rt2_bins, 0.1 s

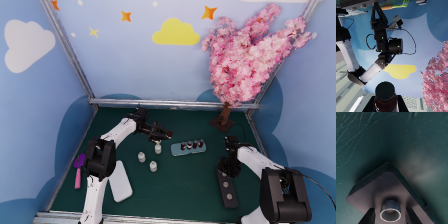R 261 -304 43, -1 0 -100, -57 -82 0, 37. L 394 -3 202, -30 -95 -7, 95 -30 10, 25. Camera -56 -1 860, 68 0 -73, -1 -100 0

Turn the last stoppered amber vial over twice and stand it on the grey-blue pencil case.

0 128 128 128 128 128 128 150 128 128 128 120 99 127 254
